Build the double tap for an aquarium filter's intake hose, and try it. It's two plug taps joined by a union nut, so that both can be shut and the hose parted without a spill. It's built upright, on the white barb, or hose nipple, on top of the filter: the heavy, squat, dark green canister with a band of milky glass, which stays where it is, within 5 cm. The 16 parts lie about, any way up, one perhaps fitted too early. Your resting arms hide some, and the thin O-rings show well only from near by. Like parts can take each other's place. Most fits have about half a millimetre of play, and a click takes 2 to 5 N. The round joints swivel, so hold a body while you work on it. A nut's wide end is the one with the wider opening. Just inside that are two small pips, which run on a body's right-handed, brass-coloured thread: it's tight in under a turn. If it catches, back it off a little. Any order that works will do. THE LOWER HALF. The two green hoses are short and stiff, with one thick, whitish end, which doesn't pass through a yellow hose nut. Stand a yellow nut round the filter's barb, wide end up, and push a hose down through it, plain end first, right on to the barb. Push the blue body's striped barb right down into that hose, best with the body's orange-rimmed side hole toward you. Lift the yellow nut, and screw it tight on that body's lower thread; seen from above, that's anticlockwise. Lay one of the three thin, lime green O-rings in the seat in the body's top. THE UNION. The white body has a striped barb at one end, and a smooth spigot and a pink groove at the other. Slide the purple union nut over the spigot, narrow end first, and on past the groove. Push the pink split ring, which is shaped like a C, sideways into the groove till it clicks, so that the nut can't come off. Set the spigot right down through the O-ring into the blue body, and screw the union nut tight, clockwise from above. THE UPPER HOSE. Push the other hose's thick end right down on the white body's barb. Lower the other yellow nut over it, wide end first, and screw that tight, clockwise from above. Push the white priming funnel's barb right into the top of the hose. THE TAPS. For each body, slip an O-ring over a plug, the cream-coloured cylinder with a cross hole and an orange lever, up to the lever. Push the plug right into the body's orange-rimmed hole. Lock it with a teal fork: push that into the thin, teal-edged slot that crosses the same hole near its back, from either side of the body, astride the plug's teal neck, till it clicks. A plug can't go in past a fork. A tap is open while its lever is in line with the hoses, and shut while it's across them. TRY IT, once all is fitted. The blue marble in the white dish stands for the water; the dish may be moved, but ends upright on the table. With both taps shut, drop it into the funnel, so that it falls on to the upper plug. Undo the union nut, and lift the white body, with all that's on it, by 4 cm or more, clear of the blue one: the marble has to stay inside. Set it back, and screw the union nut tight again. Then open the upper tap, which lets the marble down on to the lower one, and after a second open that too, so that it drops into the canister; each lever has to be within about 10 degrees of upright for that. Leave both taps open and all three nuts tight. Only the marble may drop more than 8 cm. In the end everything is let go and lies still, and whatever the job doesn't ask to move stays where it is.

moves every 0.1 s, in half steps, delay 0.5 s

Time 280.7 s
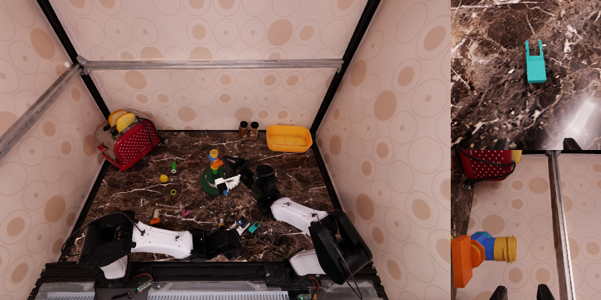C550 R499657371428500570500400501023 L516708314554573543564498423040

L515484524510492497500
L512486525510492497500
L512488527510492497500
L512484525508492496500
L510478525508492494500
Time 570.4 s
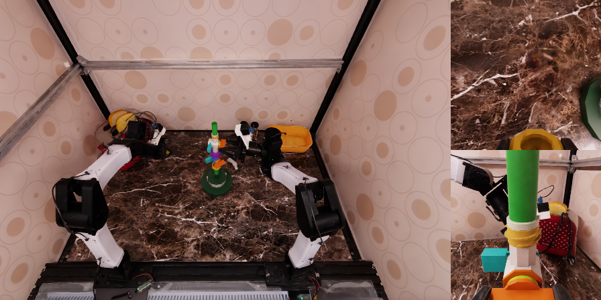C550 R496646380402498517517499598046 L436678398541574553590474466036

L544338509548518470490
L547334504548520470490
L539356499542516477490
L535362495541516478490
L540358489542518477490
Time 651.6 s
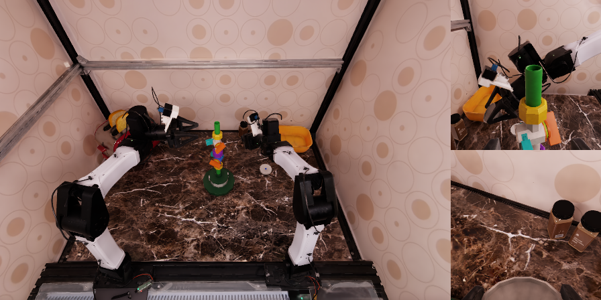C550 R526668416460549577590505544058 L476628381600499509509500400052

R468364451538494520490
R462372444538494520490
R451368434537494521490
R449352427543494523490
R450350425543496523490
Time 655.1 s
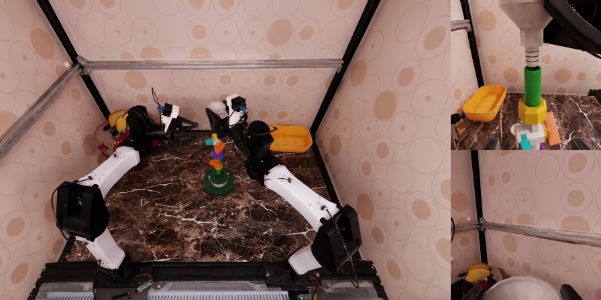C550 R492603384441474576579503561058 L476628381600499509509500400052

hold
hold
R499504502
R497508501499500497490
R497510501
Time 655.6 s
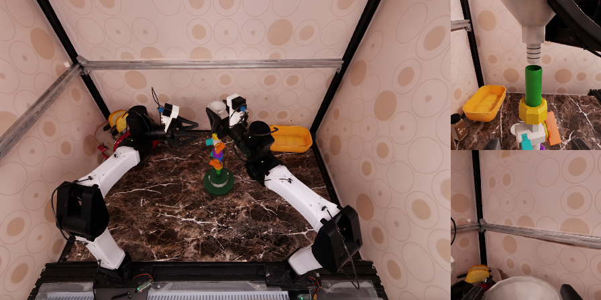C550 R492602383441472576579502561058 L476628381600499509509500400052

R497514503
R497514503
R497512501
R497514501496500499490
R499516504
R499514504
R499512504496500499490
R499510504
R499508504
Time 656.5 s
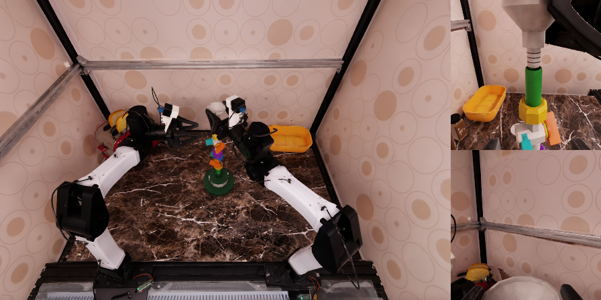C550 R491603383441473576579501562058 L476628381600499509509500400052

R499508504
R499508504
R499508504
R499508504
R499508504
R499508504
R499508504
R499508504
R499508504
R499506504
R499506504
R499506504
R499506502501500498490
R500508500
R499514502
R499522502
R499528504
R498532506495500496490
R498530506494500494490
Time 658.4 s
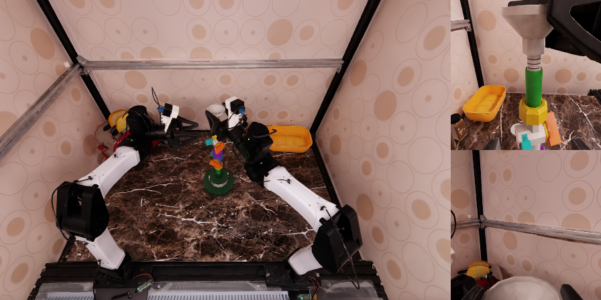C550 R491605383441474576579501562058 L476628381600499509509500400052

R498524506495500496490
R498524506495500496490
R498528506496500494490
R498522506495500496490
R499516504
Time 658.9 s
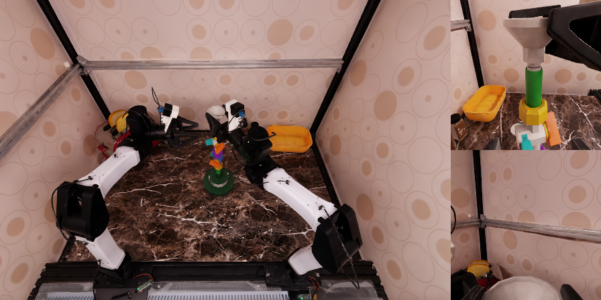C550 R491607383441474576579501562058 L476628381600499509509500400052

R499516504
R498516506
R498516506
R498516506
R499516504
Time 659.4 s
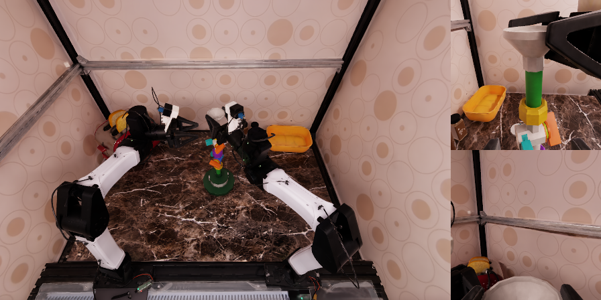C550 R491609383441475576579501562058 L476628381600499509509500400052

R499516504
R497516503
R497516503
R497516503
R497514503
R497514503
R497514503
R497514503
R497514503
R496506501500500500490
R497496497504500501490
R497498497502500501514
R498498499502502501513
R498494499504502501509
R503460492512502508500
R510432484519502513500
R510422482522502516500
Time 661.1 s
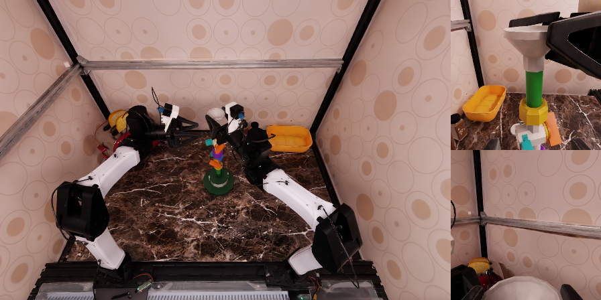C550 R491610383440475576579501562060 L476628381600499509509500400052

R510422482523502514500
R512424483523502514500
R532438464521502514500
R549456445517502512500
R558498436515510493500
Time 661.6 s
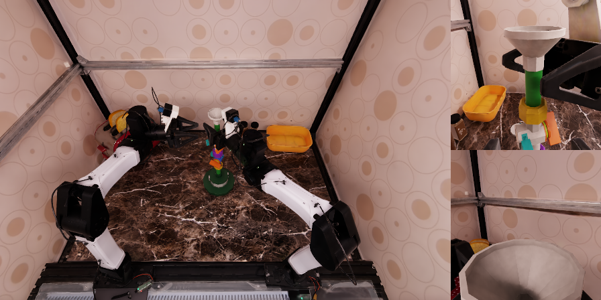C550 R489619385439486578578502562069 L476628381600499509509500400052

R554540443511518474500
R533552473505518474500
R514568490502520465500
R505580498502522458500
R505592493500524451500
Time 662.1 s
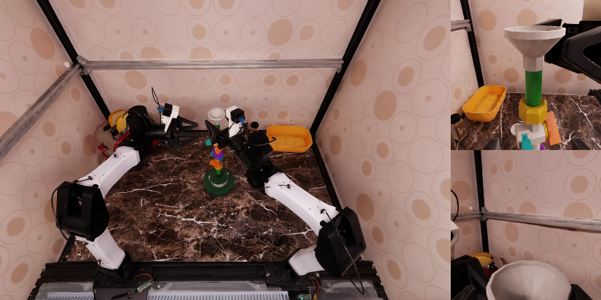C550 R493611379440476576579501562069 L476628381600499509509500400052

R508590488503526448500
R513580488505528449493
R515576488507528449493
R515578488507528449500
R517582489505530449500
